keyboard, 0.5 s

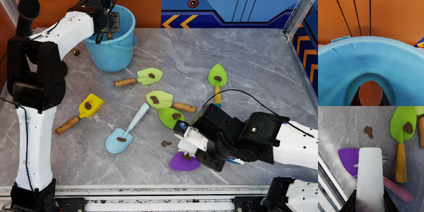R 122 627 260, -23 93 29, 45 -16 88, 32. L -184 571 730, -4 66 75, 100 1 4, 22. Camera 720, 0 84 55, 100 0 0

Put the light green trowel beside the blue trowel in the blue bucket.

R> x32 L> r1 z16
